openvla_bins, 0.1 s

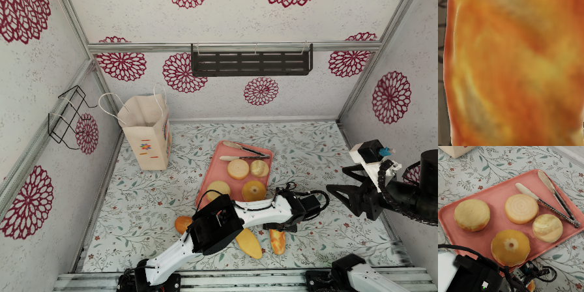R 274 77 524, -55 -16 82, 74 -55 39, 60. L 214 292 878, 1 44 90, 100 8 -5, 67. Camera 881, -1 -64 -77

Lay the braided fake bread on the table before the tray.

128 128 128 128 128 128 162 125 119 114 129 129 127 183
